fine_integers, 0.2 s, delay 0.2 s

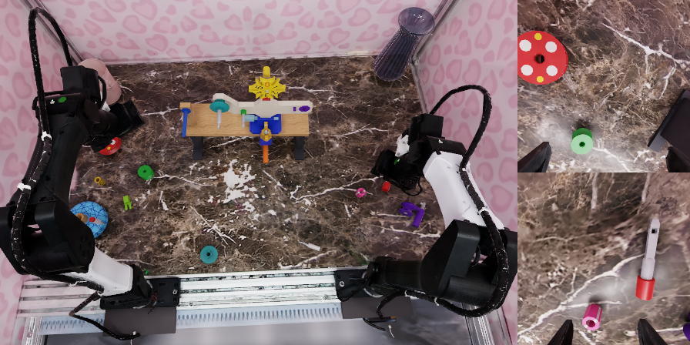R 276 -354 81, 17 9 -98, -45 -88 -16, 53. L 406 336 154, 35 -2 -94, 45 -87 19, 92. Camera 5 -2 879, 34 -1 -94, -4 -100 0
27618,-35397,8099,-29181,7101,-2226,5313,40578,33550,15371,28942,7546,5124,9180

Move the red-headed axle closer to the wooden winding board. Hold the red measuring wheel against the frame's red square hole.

25219,-38343,5626,-30688,8132,-2645,5342,42127,37837,11195,29877,7274,2796,9180
